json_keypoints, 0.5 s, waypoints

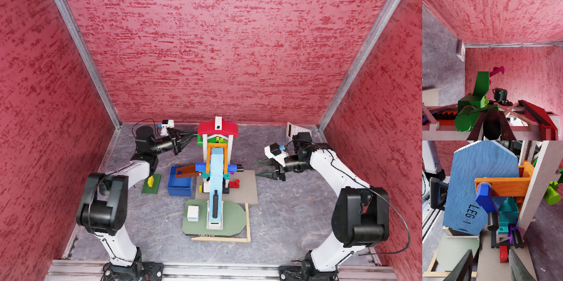R 315 -134 223, 2 94 -34, 100 -2 0, 41. L 442 121 263, 47 -88 -1, 1 -1 100, 18. Camera -122 37 898, 65 1 -76, 2 -100 1
{"right": {"points": [313.1, -246.5, 263.8, 284.5, -133.1, 223.1, 345.7, -134.2, 223.1]}, "left": {"points": [385.7, 226.8, 264.5, 441.9, 120.5, 281.8, 441.5, 120.8, 244.3]}}

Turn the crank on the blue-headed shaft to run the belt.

{"right": {"points": [313.1, -246.5, 263.8, 284.3, -133.1, 223.1, 345.9, -134.2, 223.1]}, "left": {"points": [366.6, 227.5, 264.1, 423.5, 121.8, 273.2, 423.4, 121.9, 253.2]}}
